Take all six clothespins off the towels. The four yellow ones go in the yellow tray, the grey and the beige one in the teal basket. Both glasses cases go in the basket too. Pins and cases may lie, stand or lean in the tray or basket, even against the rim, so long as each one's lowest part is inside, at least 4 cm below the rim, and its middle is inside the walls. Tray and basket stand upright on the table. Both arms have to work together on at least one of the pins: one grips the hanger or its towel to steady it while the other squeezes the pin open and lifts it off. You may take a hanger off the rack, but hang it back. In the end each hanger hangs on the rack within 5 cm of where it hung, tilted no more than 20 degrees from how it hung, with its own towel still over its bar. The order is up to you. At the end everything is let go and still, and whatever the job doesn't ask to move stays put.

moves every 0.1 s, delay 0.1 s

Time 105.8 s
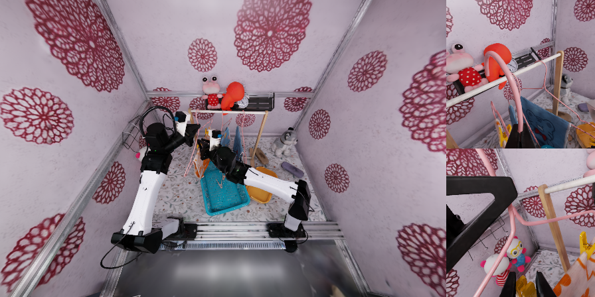C551 R470622358435495576569537562019 L472602364567503574574510433003

R499506501
R499505501
R499504501
R499503501
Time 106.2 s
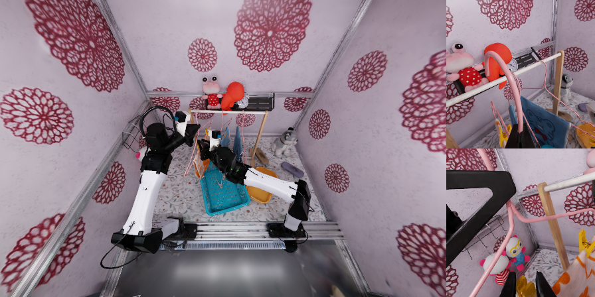C551 R470623358435495576570537562019 L472602364567503574574510433003

R499503501
R499503501
R506501495
R513499489499501499500
R522497482
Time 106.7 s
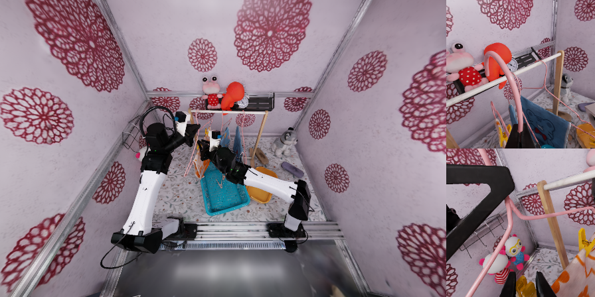C551 R470627358435498576571536561019 L472602364567503574574510433003

R532484476500501501500
R541492472498500498500 L500497500
R546506472495499495500 L500496500
R553531475491499490500 L500496500
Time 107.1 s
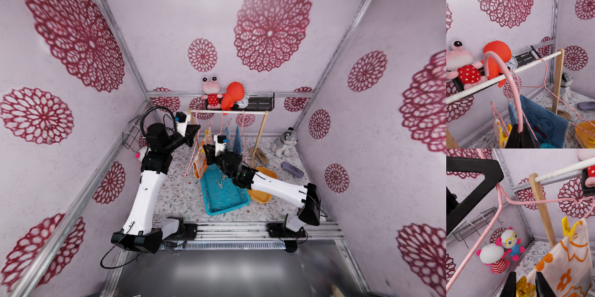C551 R480628351436502577572535560018 L472603364567504574574509433003

R556548476489499486500 L500496500
R559557477487498484500 L500496500
R560558478487498484500 L500496499
R561557477486498484500 L500496499
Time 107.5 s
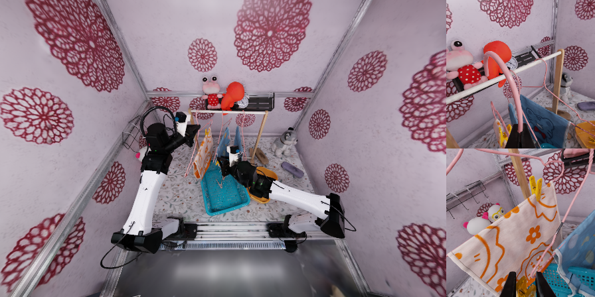C551 R499646344437522575577530556018 L472603364567504574574510433003

R560558475486497484500 L500497500
R560560474484496482500 L500497499
R561563474483496480500 L500498499
R562564474481495478500 L501498499
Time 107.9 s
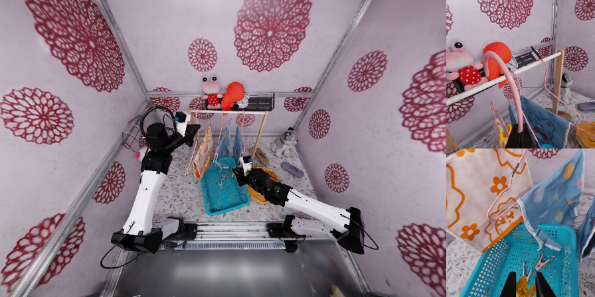C551 R519664338443542570582525552018 L472603364567504574574510433003

R563566473480494475500
R565564475478493472500
R566563476476493470500
R564560485475494469500
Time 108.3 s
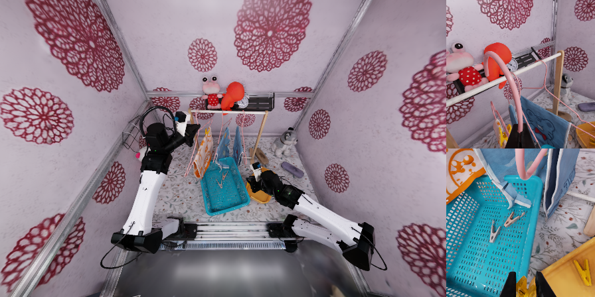C551 R540682334457568559587514547018 L471602364567503574574510433003

R562557491474495468500
R545555502479496475500
R528548511487496483500
R509544514495496492500
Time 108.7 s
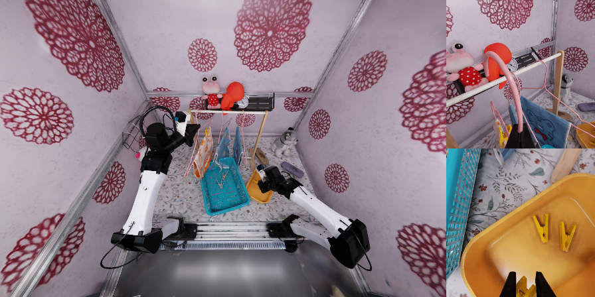C551 R557699335479588542590501543018 L472602364567503574574510433003

R498547514500497498500
R497543507499498499500
R498534502498498499500
R497514504
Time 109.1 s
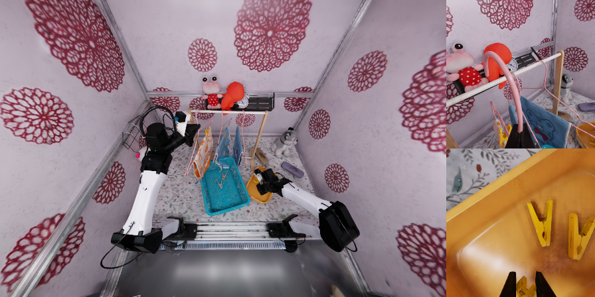C551 R559716336484592535590499544018 L472602364567503574574510433003

R498505502
R499502499500499500521
R500501498499499500521
R500501497499499500512
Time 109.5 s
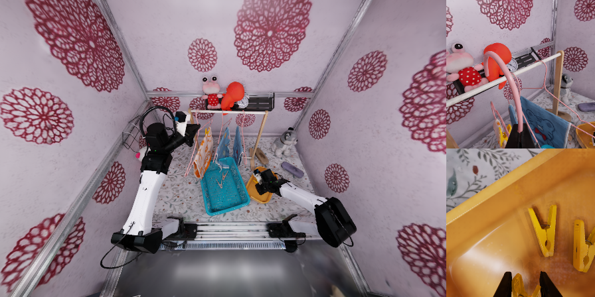C551 R559718338484592536590499544038 L472602364567503574574510433003

R500501497
R500501497
R500501497
R501501497
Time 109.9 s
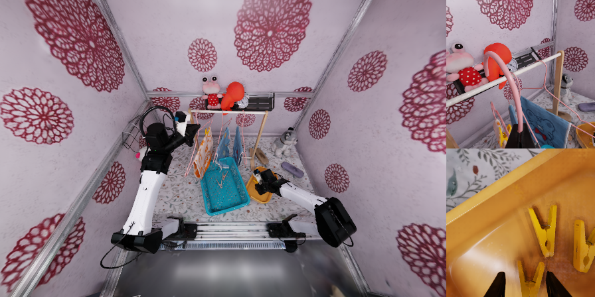C551 R559718338483592536590499545038 L472602364567503574574510433003

R500501497
R501501498
hold
hold
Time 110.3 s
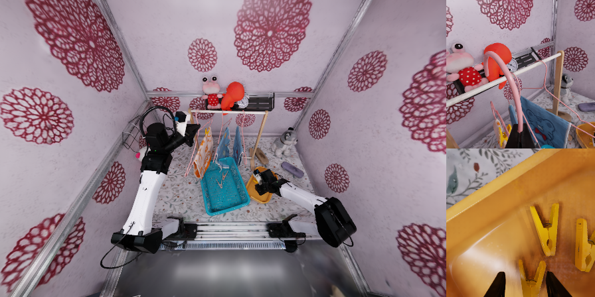C551 R559719337483592535589499545038 L472602364567503574574510433003

hold
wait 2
R504492492497501499500
R509484483494501497500
R507460483498506499500
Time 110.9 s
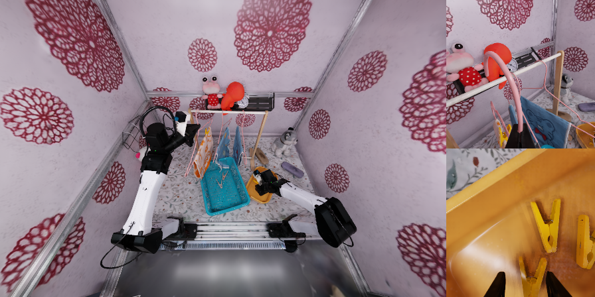C551 R559719335484593532589499545038 L472602364567503574574510433003

R501439489505510502500
R481427494517515509500
R464428492525519513500
R450435489528518517500
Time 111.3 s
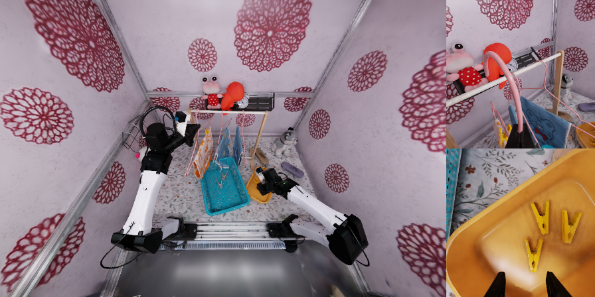C551 R556701332481589542591500542038 L472602364567503574574510433003

R445437492529519520500
R443432507529518522500
R440426520529517523500
R442423535527516523500
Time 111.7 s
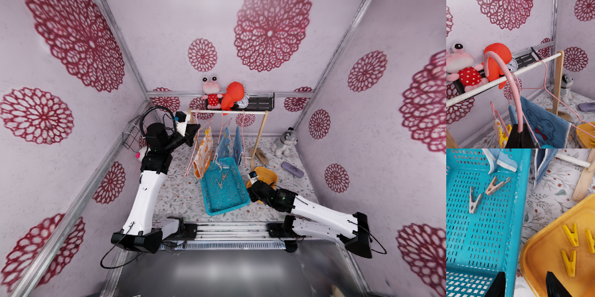C551 R536686325471573562592503539038 L472602364567503574574510433003

R445423542525514522500
R450423548523512521500
R452424551522510520500
R456426555521510518500
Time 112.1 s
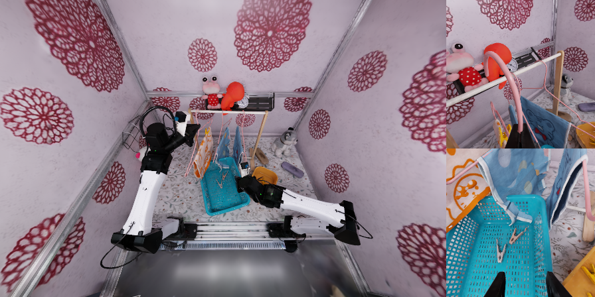C551 R516666337467552579594512532038 L472602364567503574574510433003

R460428558520510516500
R463429559519510515500
R464429559518510515500
R466432557517509515500
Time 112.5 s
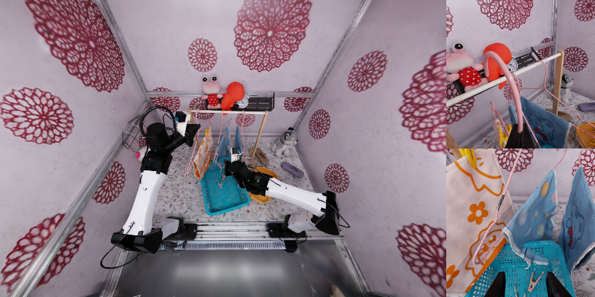C551 R504652353468538587595517527038 L472602364567503574574510433003

R466435555516509514500
R471447547513508511500
R475458540511507509500
R481473530508505507500
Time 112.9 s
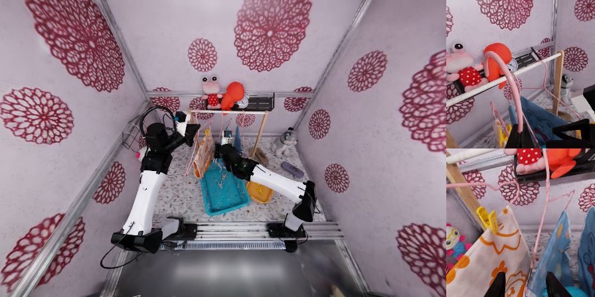C551 R492636369470523593594524524038 L472602364567503574574510433003

R484482525506504505500
R487487522504503504500
R487487521504503504500
R492489514503503504500
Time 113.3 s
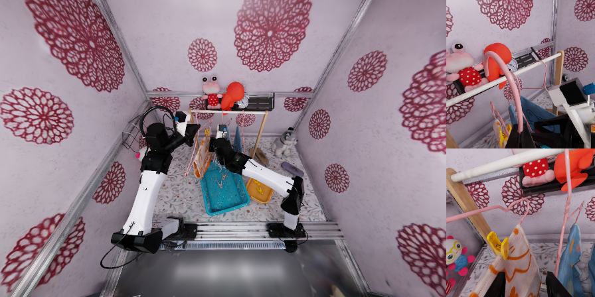C551 R486633378472519594594526523038 L472602364567503574574510433003

R496492509502502503500
R500494505502502502500
R500493504502502502500
R500493504502502503500
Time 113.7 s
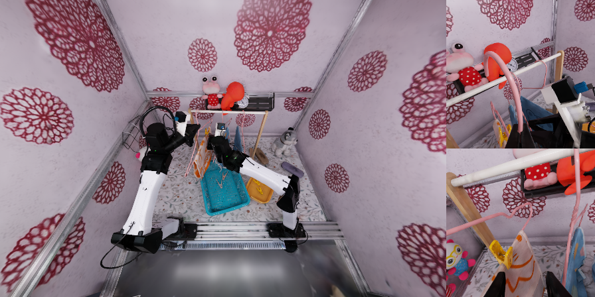C551 R485633379472518594594527523038 L472602364567503574574510433003

R500492504502502503500
R501494504502502502500
R501495503502502502500
R501497502
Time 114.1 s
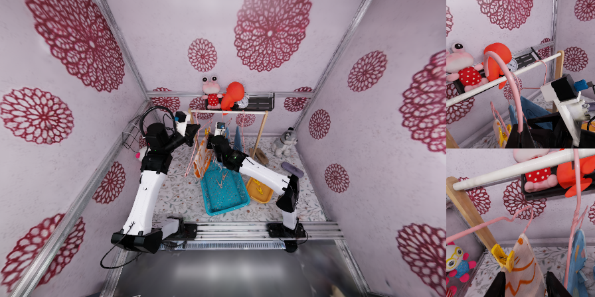C551 R485631379472517595594527522038 L472602364567503574574510433003

R500497501
hold
hold
hold
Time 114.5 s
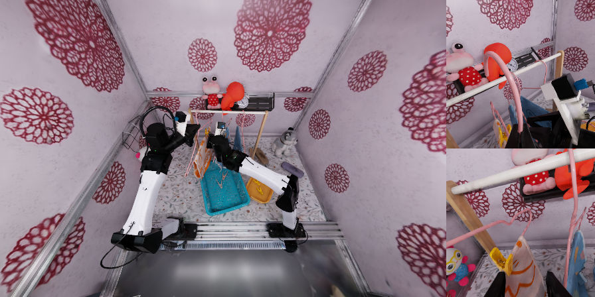C551 R485631380474516595594528521038 L472602364567503574574510433003

hold
hold
hold
hold
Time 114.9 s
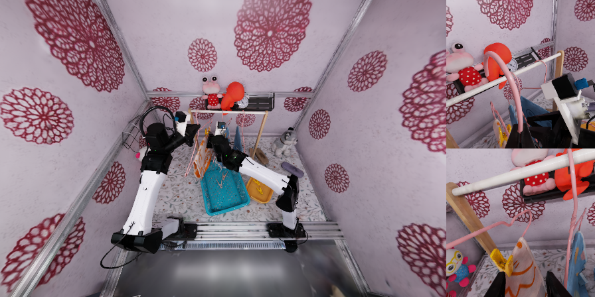C551 R485631380474515595593528521038 L472602364567503574574510433003

hold
hold
hold
hold
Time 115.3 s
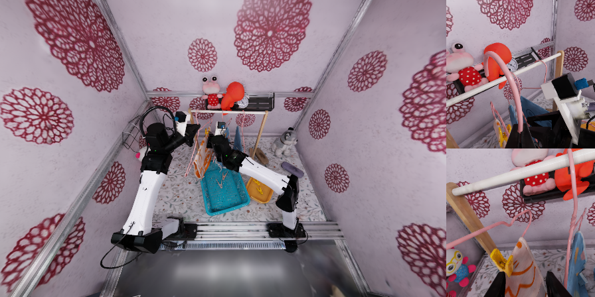C551 R485631380474515595593528521038 L472602364567503574574510433003

hold
hold
hold
hold
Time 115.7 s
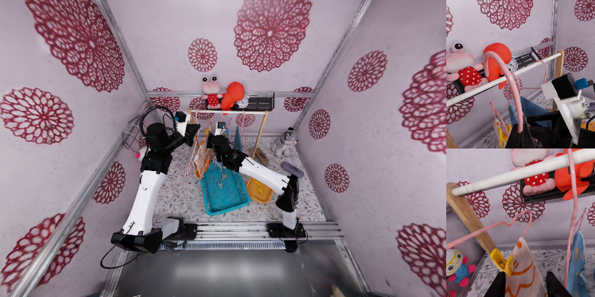C551 R485631380474515595593528521038 L472602364567503574574510433003

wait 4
R492501503
R483501505499498500500
R477503508
R478508507498498497500
R484510504498498497500
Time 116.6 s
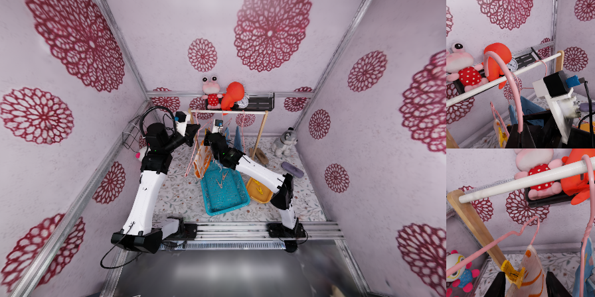C551 R481629383473513595593530522038 L472602364567503574574510433003

R490510499498498497500
R494508496498498497500
R494505501499498498500
R493504505
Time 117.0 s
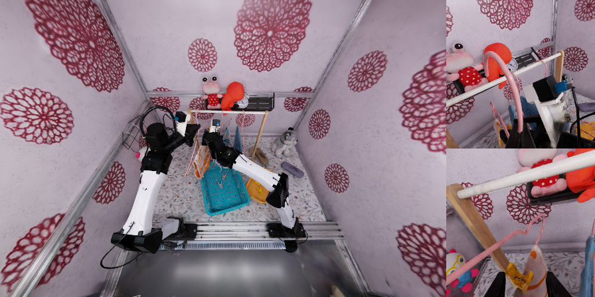C551 R478630384473515595593529522038 L472602364567503574574510433003

R492506509
R494508507498499498500
R495509506498499497500
R497508508498499497500
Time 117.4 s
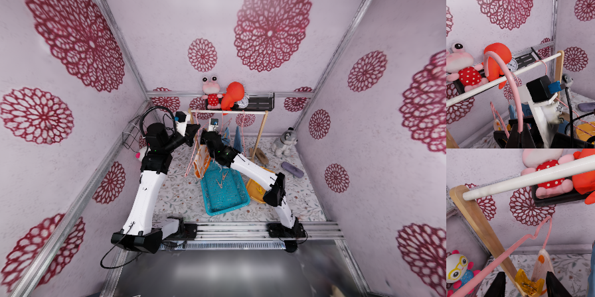C551 R476630386472514595593529523038 L472602364567503574574510433003

R497507509498499498500
R497508510
R497509509498499498500
R498509506498499498478
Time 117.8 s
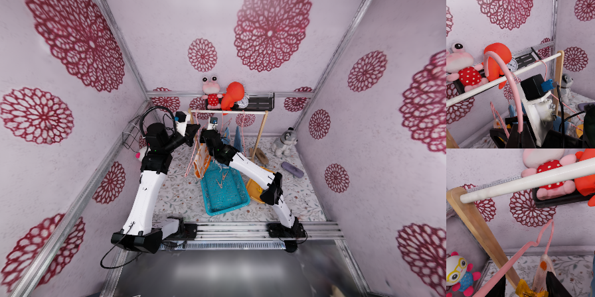C551 R475630388472514595593529523038 L472602364567503574574510433003

R499509503498499498478
R499507501498499498487
R498507500498498498500
R498507500498499498500
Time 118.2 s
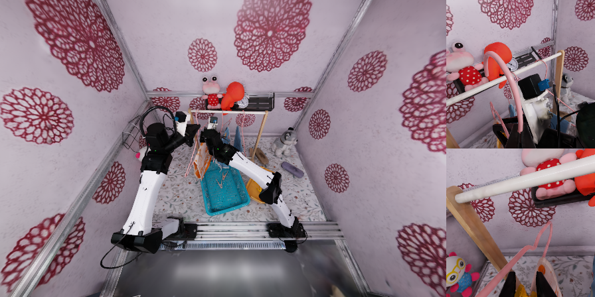C551 R475630389472514595593529523019 L471602364567504575574510433003

R498506500
R498506500
R499505500
R499505500
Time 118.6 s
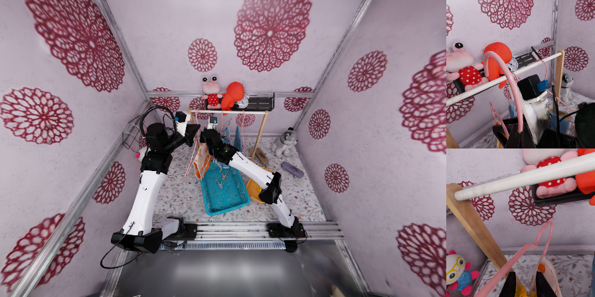C551 R475631389472515595593528523019 L471602364567504575574510434003

R499504500
R499504500
R499504500
R499504500
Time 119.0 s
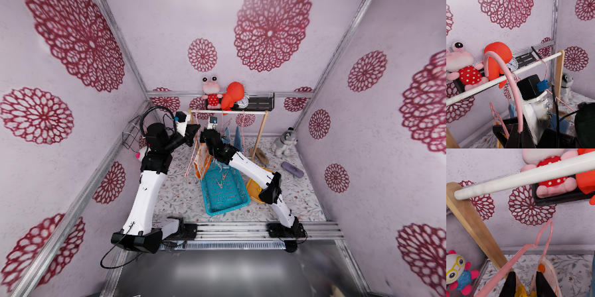C551 R475631389472516595593528523019 L471602364567504575574510433003

R499503500
R499503501
R500503501
R499503501
R500503500
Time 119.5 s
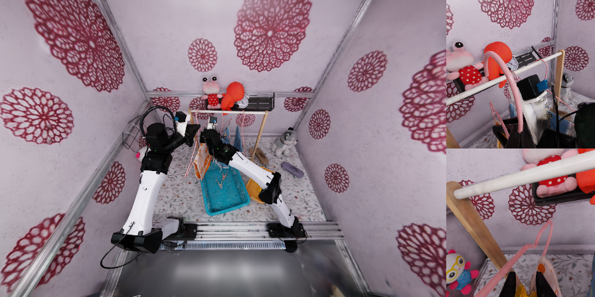C551 R475631389472516595593528523019 L471602364566504575574510434003

R500502500
R500502500
R500502500
R500502500
R500502500
R500502500
R500502500
R496491498505492505500
R492479496511484511500
R497473494513480514500
R505461493515480516500 L500494498503501500500
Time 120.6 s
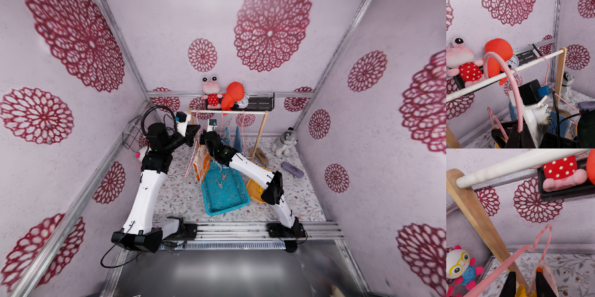C551 R473635389464513592590531530019 L471604365566506575575508434003

R512456492516483518500 L500493497503501500500
R516455491516486519500 L500494497503501500500
R520458491514491520500 L500495498
R523460492511496521500 L499497498
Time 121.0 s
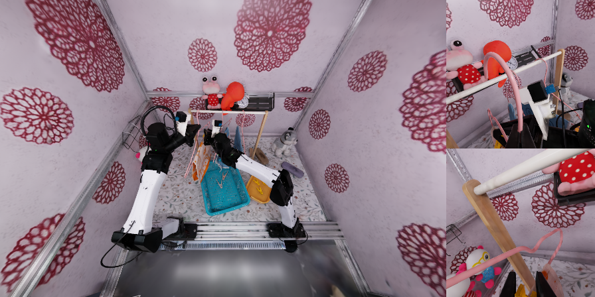C551 R474633389449501586580538547019 L472603364567504574573509433003

R523462492508499517500 L498498499
R523463493506501512500 L497499500
R521464494505502508500 L498500500
R519465495505502507500
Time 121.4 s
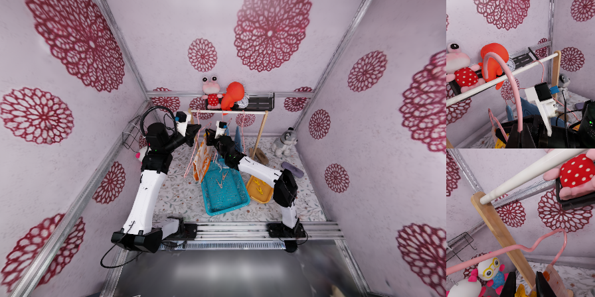C551 R477632388446493584573545551019 L473602363569503573572510431003

R518466496505503506500 L497502502
R517469496505503506500 L497503503
R517469496505503505500 L497504504
R517469496505503505500 L497504503
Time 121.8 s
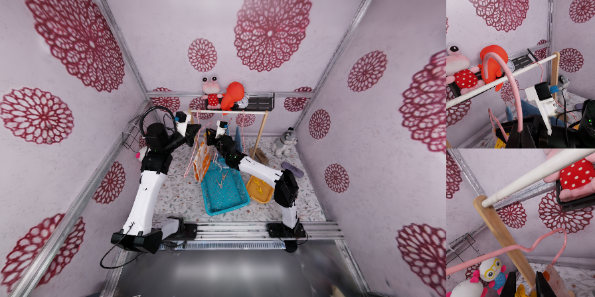C551 R477631388446492584573545551019 L473601363569502572572511431003

R516470497505503505500 L498504503
R512473497505502505500 L498504503
R507482497503501503500 L498505503
R500492497 L501506501497501499500
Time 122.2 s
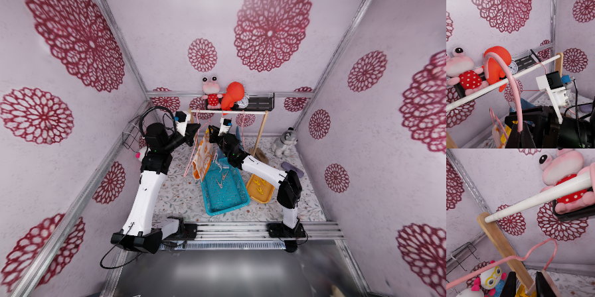C551 R482625388449488585573547550019 L472601363567501574574513434003

R495500498 L502507500496502499500
R495502498 L502507500496502499500
R496501499 L502507500496502499500
R496501500 L502507500497502499500
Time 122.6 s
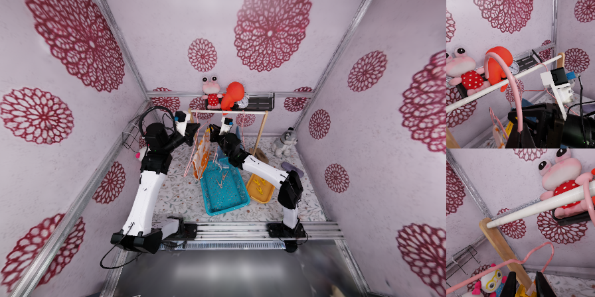C551 R483623387450487585573547550019 L472600364566501575574513434003

R497501500 L502506500497502499500
R497501500 L502505501
R498501501 L502505501
R498501501 L501505501
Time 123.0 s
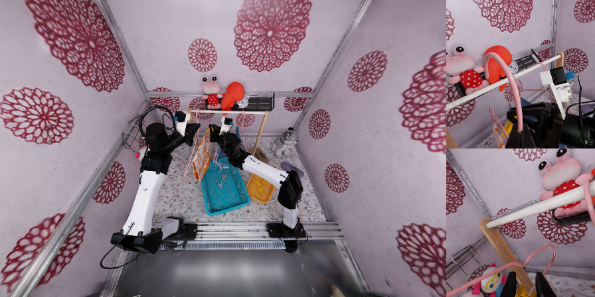C551 R483623387450487585573547550019 L472601363567502574574511433003

R498501501 L501505502
R498501501 L500504502
R498502501 L500502502
R498503501
